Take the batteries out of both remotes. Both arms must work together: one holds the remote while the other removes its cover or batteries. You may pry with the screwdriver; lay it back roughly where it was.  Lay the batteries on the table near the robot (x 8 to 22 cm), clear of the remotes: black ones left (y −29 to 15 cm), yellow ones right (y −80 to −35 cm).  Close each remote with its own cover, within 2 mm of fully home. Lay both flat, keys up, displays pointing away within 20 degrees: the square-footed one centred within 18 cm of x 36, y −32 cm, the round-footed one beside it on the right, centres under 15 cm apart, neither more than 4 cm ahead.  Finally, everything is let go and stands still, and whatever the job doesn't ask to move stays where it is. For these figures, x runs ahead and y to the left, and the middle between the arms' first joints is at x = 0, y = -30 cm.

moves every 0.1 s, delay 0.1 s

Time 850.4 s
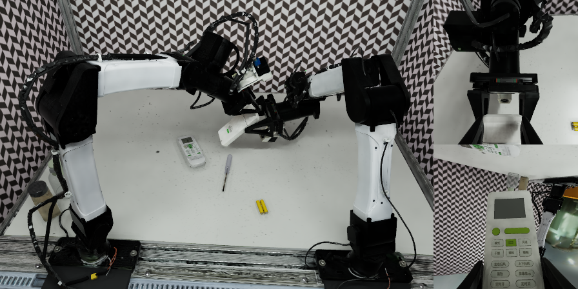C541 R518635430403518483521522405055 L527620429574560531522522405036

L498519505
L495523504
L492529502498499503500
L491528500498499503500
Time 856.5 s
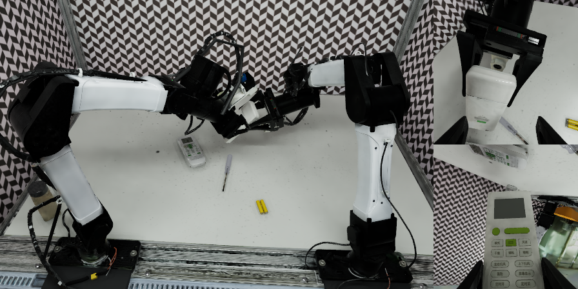C541 R519634432407533484528537411055 L516628423562562549550517415069

R501509504518495480500 L481513504500470495500
R502507506520495480500 L479514505500469495500
R502504507521495480500 L477515505501469495500
R502501509522495480500 L476516505501469496500
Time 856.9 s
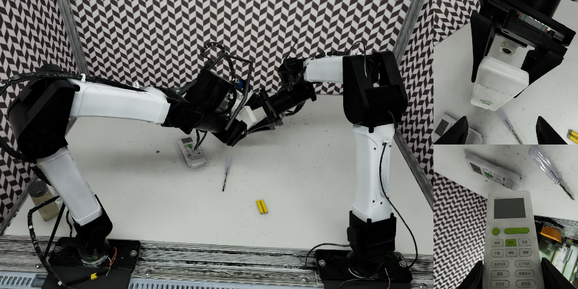C541 R518638432416552485541544420055 L513633422549561562570514430069

R502499511523495480500 L474519505500469496500
R503500513523495480500 L473522506500469497500
R504501514523495480500 L471529506499469498500
R505501515523495480500 L470535505498470500500
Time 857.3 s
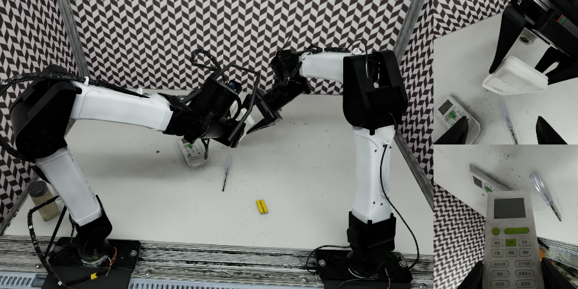C541 R518640433427568491554549432055 L509634423536559573586509450069

R505500517524496480500 L467538504497470501500
R504499520525496480500 L465538504497470502500
R504498523526496481500 L463539503497470502500
R503498525527495481500 L462539503498470503500
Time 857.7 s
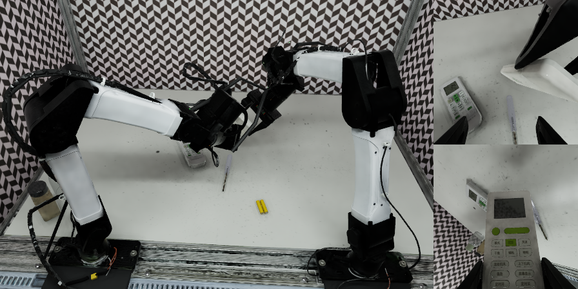C541 R519643434441581500567549444055 L504641425519560578597503474069

R504498528527496482500 L462537503498471503500
R504498529527496482500 L461536504498471503500
R504498530527496482500 L461533506498471503500
R505499530527496481500 L462531507499471503500
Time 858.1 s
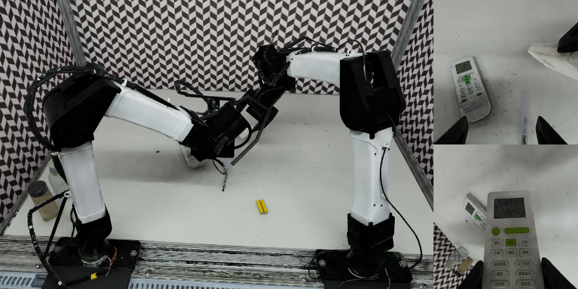C541 R519645439455588513579546459055 L498652426501564577600500498069

R505501529527496481500 L460528509500471503500
R505502530527496481500 L459528508500471503500
R505501532527497481500 L462523505500476504500
R505499535528497482500 L467518503500481506500
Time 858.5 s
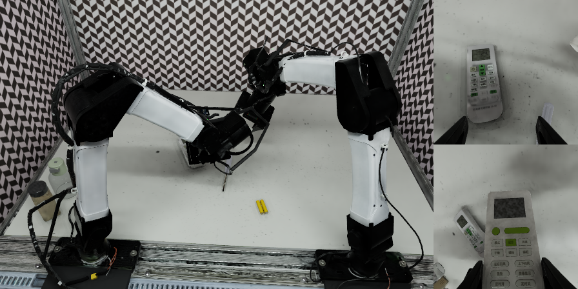C541 R520649443468591527588539474055 L492660429485567573597496523069

R504499536529497482500 L473511500501488507500
R505501536528497482500 L478507499501492508500
R504501537528498482500 L479505498501495509500
R503501539529498482500 L480505498501496510500
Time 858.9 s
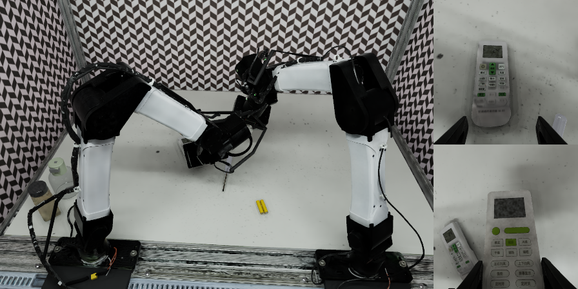C541 R520652448480588543595528488055 L489662429480568571594493533069

R503503540529498482500 L480504498500496510500
R503507540528498481500 L481504498500497510500
R503510538526499482500 L483504499500497509500
R503510537526499483500 L488503499500498507500
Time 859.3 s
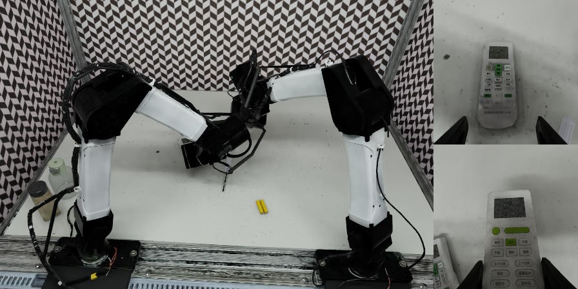C541 R521654455490580560599513499055 L487663429476567570594497535069

R502512531522501487500 L492502499500499505500
R501515526518502491500 L496501499
R500518521514503495500
R500511517512504498500
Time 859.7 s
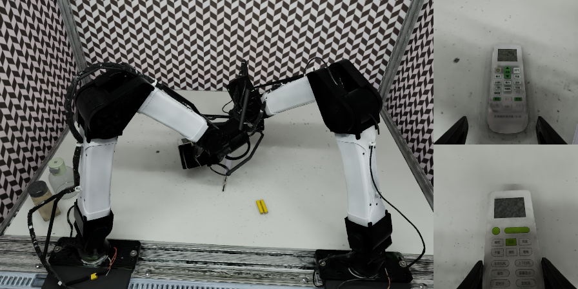C541 R522661460496572569600501505055 L484663429471565570593502536069

R500503514510505499500
R499496514509505500500
R499493513509505500500
R499495512508505500500
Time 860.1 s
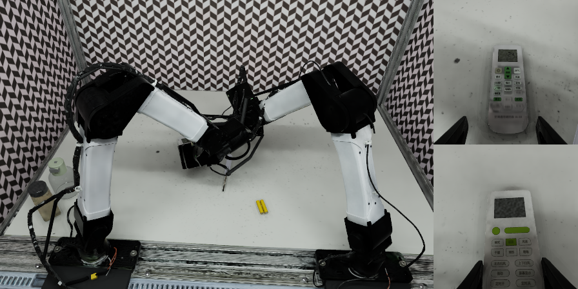C541 R522664461496570571600499506055 L484663429471565570593502536069

R500496511507505500500
R500497510506504500500
R501496508505503500500
R500495506504502501500
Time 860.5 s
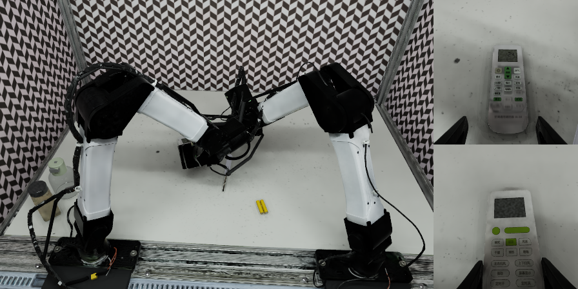C541 R522665462499567574600498504055 L484663429471565570593502536069

R499495504
R499497502
hold
hold
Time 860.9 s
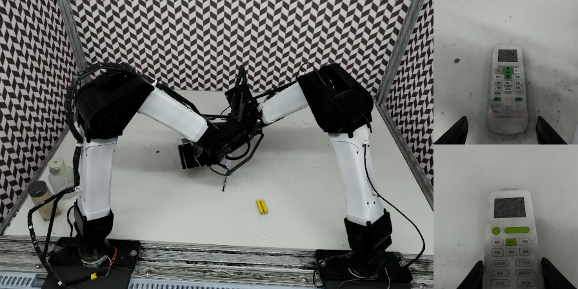C541 R522663464500565576600498502055 L484663429471565570593502536069

hold
L499501500
L497501499
R499502499 L493501499
R499505499 L489501498
R499511499 L489499498
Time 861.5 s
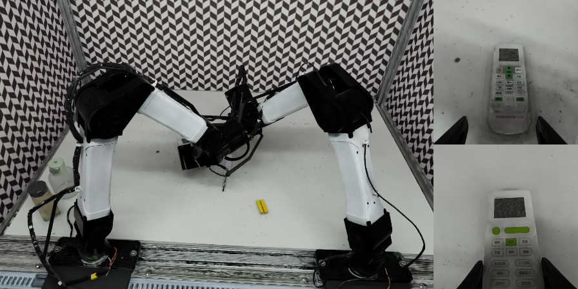C541 R522663464500565576600498502055 L483664429470565570593503537069

R499517499 L493495499
R499517498 L498491501502501497500
R500517497 L501489501502501496500
R501516496 L501490501502501496500
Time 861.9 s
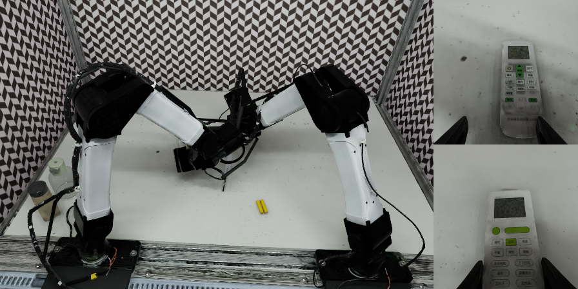C541 R521666465499565576600499502055 L480666428469565569593505537069

R502516496 L501491501501501497500
R503517495 L500492501
R503517495 L501493501
R503517495 L501496500
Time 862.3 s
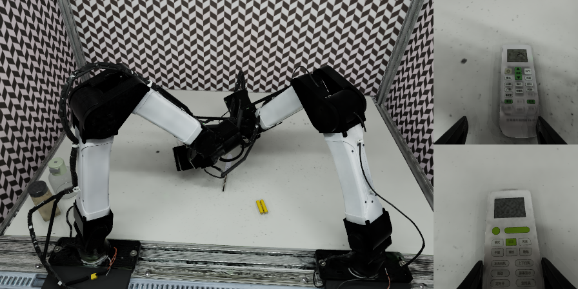C541 R521668465499564577600499502055 L480664429471565570593502537069

R502515495
R503515494 L500502499
R503512494
R503511494
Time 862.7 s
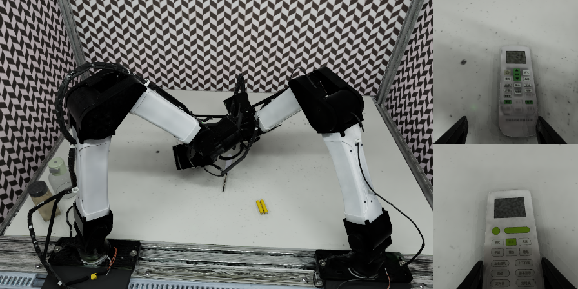C541 R521670465499564577600499502055 L480663429472565570593502536069

R503510495
R503510494
R503510494497500499500
R503510494497500499500
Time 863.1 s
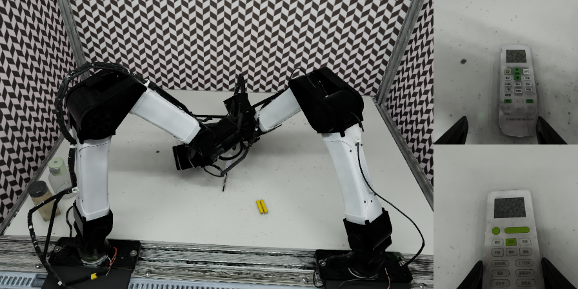C541 R521670465499564577600500502055 L480663428472565570593502536069

R503509495497500499500
R502508495
R501505497
R501503498
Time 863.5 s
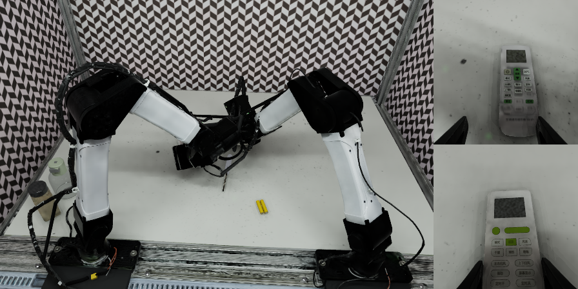C541 R522672464499565576600499502055 L480663428472565570593502536069

R500502498
R500502498
R500502498
R500502499
R500502499
R500501499
hold
R500501499
R500502499
hold
R500501499499500499529
R500501499499500499529
R500500500500500500517
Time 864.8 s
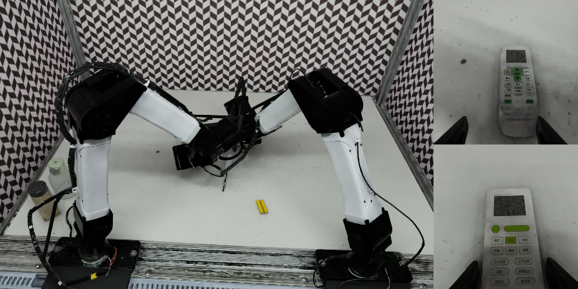C541 R522673463500566575600498502074 L480663428472565570593502536069

R499497502
R499497502
R499497502
R499497502
R499497502
R499497502
R499497502
R499497502
R499498502
R499497502
R499498502
R499498501
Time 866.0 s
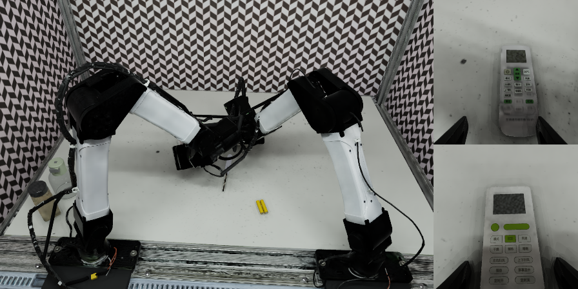C541 R522673463500566575600499502083 L480663428472565570593502536069

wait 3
R500497500
R500496500
R500490500
R501485501
R504478499 L501500502
R506471498 L502501505
R515461495 L505503512
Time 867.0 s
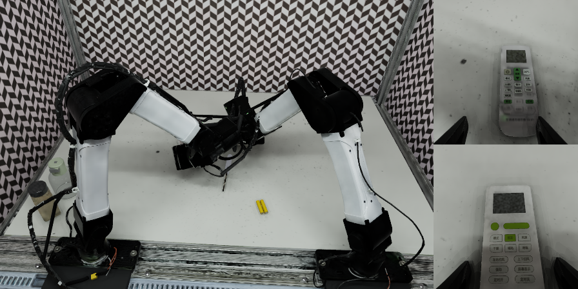C541 R522673463500567575600498502083 L480663429472565570593502536069

R523454492 L508505518
R530457487 L510507520
R534468485 L510510517
R532479486 L509511513499503500500
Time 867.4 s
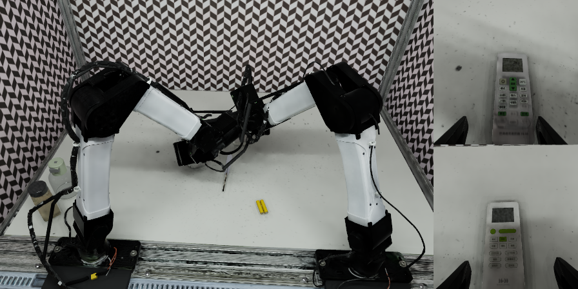C541 R526660461498564577600501502083 L481663433471565571593500538069

R524488487497499497500 L508510510
R520490488497499498500 L508513509
R518489489 L506516508
R518489490 L505518507
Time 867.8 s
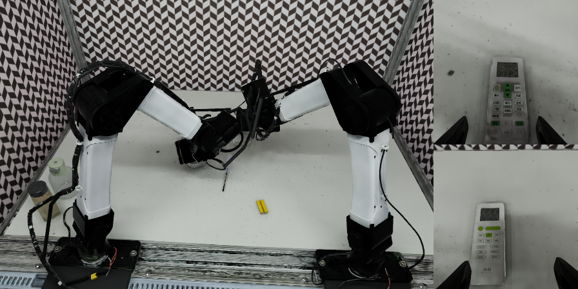C541 R531657459498565576600500502083 L482665436472564571593499537069

R515490492 L504517506
R511493494 L504516504
R508496494 L503517503
R508497494 L503517502498501501500
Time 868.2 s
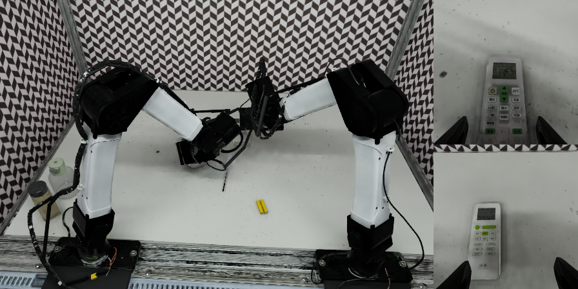C541 R533655458498565576600500502083 L482667438473564572593499537069

R508496495 L501518502497501502500
R508496495 L501518501497501502500
R507496496 L501514501498501501500
R505497498 L502512500
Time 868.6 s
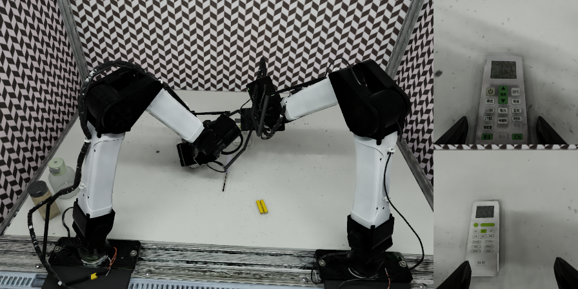C541 R534654457498566575600500502083 L482669439472564571593499537069

R503499499 L502510499498502501500
L501511499497502502500
L500511498497502502500
L500511498497501502500
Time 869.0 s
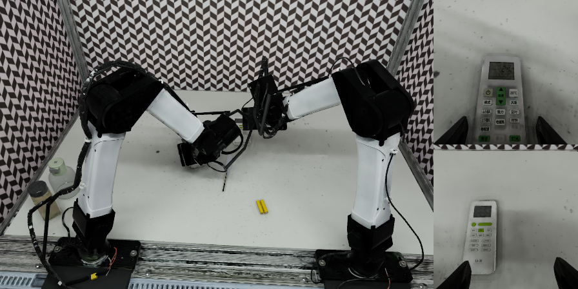C541 R536654456499566575600499502083 L482669439473564572593498537069

L500510498497501502500
L500508498
L500503499
hold
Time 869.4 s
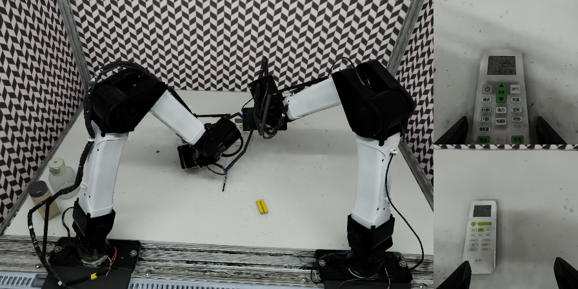C541 R536654456499566575600499502083 L482672439472565570593501536069

hold
hold
L500499500500500500460
L500499500500500500460
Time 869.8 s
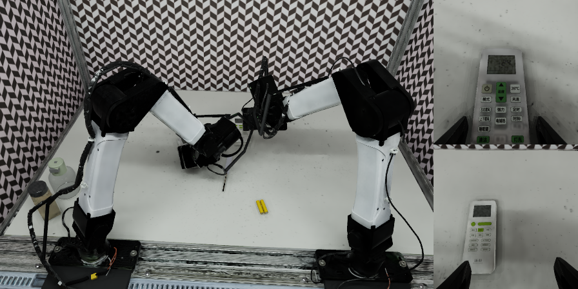C541 R536654456499566575600499502083 L482672439473566570593501536061

L500499500500500500460
L500499500500500500460
L500499500501500500460
hold
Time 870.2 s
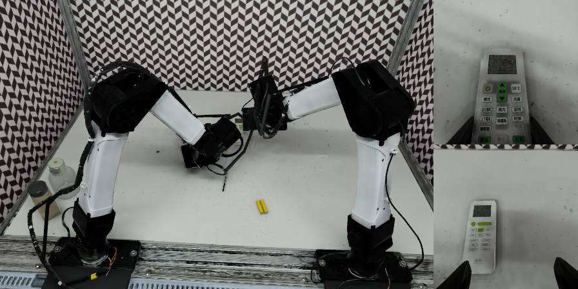C541 R536654456499566575600499502083 L482672439473566570593501536053

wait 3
R499497497501499500495 L500494500
R498495494501497500495 L500489500
R497492491501495500492 L501478499499500499490
R495488490501494501492 L502467498498499497490
R492484486501491501492 L508461495494498492490
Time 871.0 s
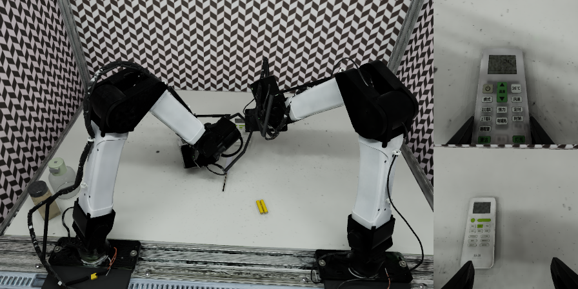C541 R536653454498566575600499504074 L482672438472566569594503535053

R491483481501489501492 L515459494491496487490
R490484476500487501492 L518465489486494483490
R490485474499486501492 L517473483482493482490
R488486473499484500492 L515478479479492482490
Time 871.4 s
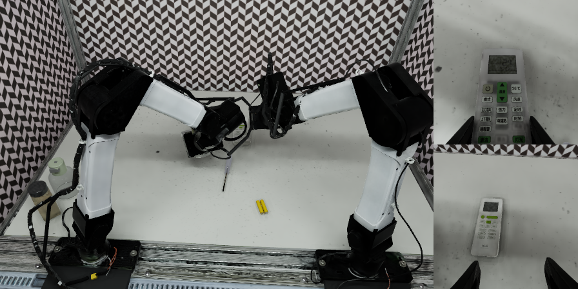C541 R536647450490564576599501512062 L487662437478575563593496538053

R487487471498483500492 L514479478479492482490
R486488471498483500492 L515477478479492481490
R486489471497483499492 L515476478479492480490
R486490471497483499492 L516476478478492480490
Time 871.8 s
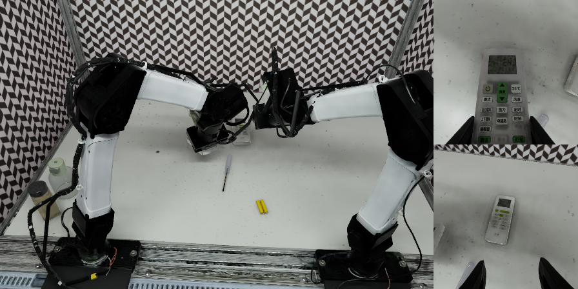C541 R534640443478562575597503526050 L492658433487588545589490545053

R487492471497483499492 L516475478478492479490
R488494471497483499492 L517475478478492479490
R488494472497483499492 L517477478478492479490
R487494474497482499492 L518477478477492480490
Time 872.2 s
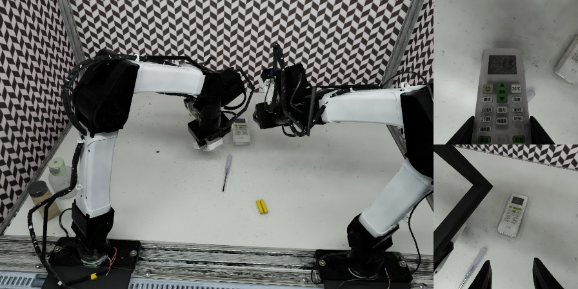C541 R532634436467562572592504539038 L496653429501596526583485554053

R487494474497482500492 L519477479477492479490
R488495475497482500495 L519479480477493480490
R489496477497483500500 L518482479476493480490
R489496478498483499500 L518484480475493480490
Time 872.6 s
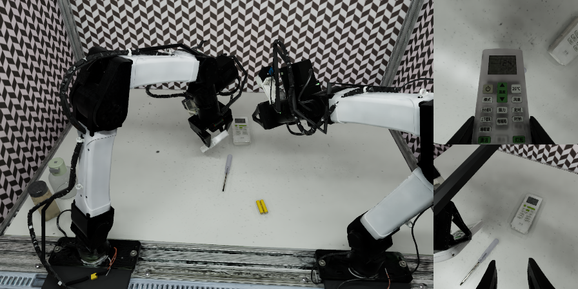C541 R529629430455561566585505553029 L500647425518598509576480563053

R490496479498483499500 L518485481475493480490
R491495481498483500500 L518486483475493480490
R491493482498483500500 L519485483475493480490
R491492483498483501500 L519483484475493479490
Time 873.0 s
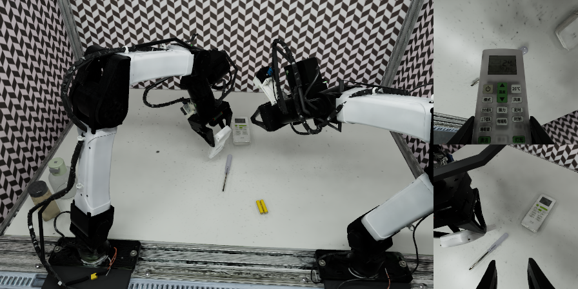C541 R527627424446561558577506564029 L503645422534594492568482571053

R489489484499483501500 L520482485475493478490
R489485486500483502500 L519481486475494478490
R488483487501482502500 L519481487474494478490
R488484488501483503500 L518482487474494478490
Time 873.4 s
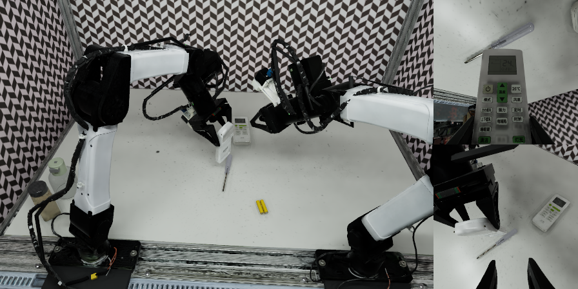C541 R526626420439562550567507574029 L506642420550584478560485579053

R488485488500483502500 L518481487473494477490
R488487488500483502500 L517480488473493477490
R488488489500484502500 L516483488473493477490
R487494492499486502500 L515485488472494477490
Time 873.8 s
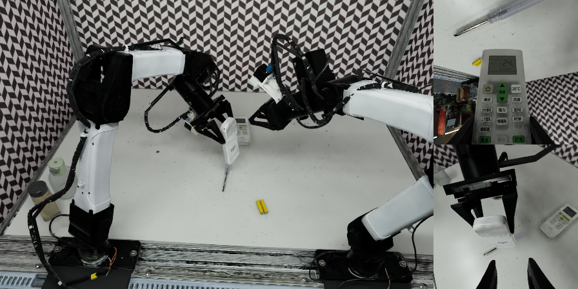C541 R524622417431559542556507583029 L510639419565568467553490585053

R486499493498487501500 L514484489472494477490
R486502497497490501500 L514483492473494477490
R486503499498492501500 L512482493474494478490
R487502499498493501500 L511482494478496481490
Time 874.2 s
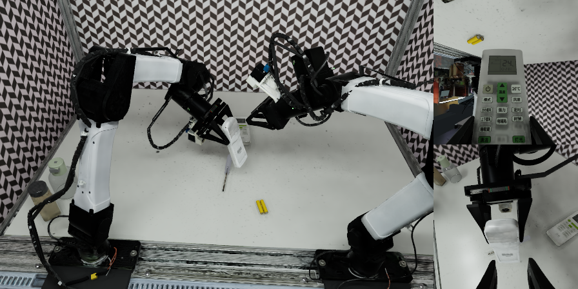C541 R521622416427559535548507587029 L512638417577549460546499589053

R487501500499494501500 L509483495481497484490
R487500501499495501500 L508483496483498485490
R486500502499496502500 L505485496486498488490
R485499503500496502500 L503487496488499491490
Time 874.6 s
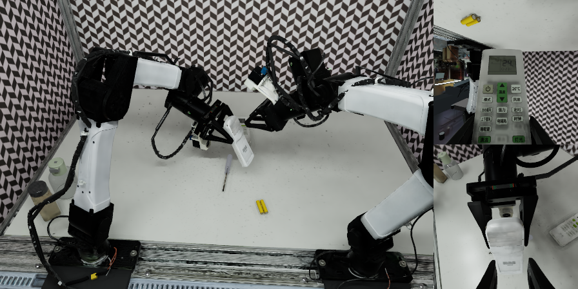C541 R521624416427560533547508588029 L514637417583537459543504590053

R487497503500497502500 L502487496490500493490
R489497502500497502500 L502486496491500493490
R490496502500497502500 L501487496491500493490
R490496502500497502500 L501488496493500494490
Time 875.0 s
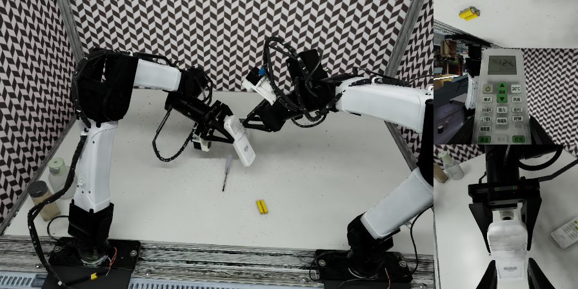C541 R519624416426559533546508589029 L515636417585533459542506591053

R491497501499497502500 L500491496494501495490
R492497501 L500493496496501497490
R495497500 L500495497498501498490
R497497499 L500498498
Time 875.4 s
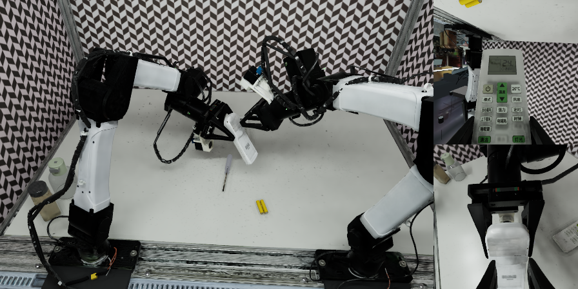C541 R518624417425559531544509589029 L515634416586527457542509590053

R498499499
hold
hold
hold
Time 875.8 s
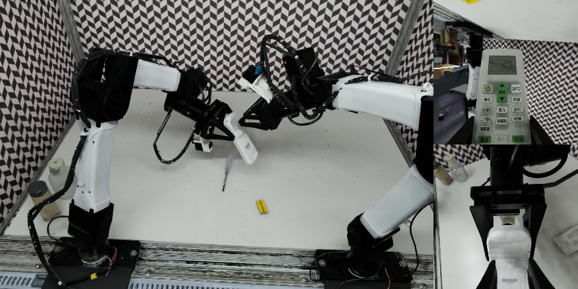C541 R517623417424558530543509590029 L515634416586526456542510590053

hold
hold
R499502500
R498504500500501500500
